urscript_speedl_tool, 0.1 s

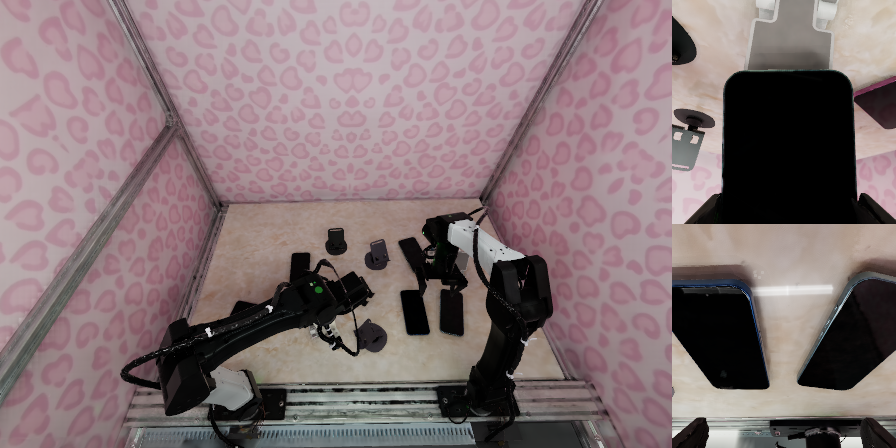R 294 794 388, -1 94 -33, 100 0 -2, 90. L -78 714 325, -23 84 50, -85 8 -52, 72. Camera 885, -1 77 64, 100 2 0

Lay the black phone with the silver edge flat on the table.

speedl(in_tool([0.000, 0.000, 0.000, 0.00, 0.00, 0.00]), a=5) # right
rq_move(0) # right
speedl(in_tool([-0.148, 0.001, 0.003, 0.07, 0.63, -0.79]), a=5) # left
rq_move(88) # left
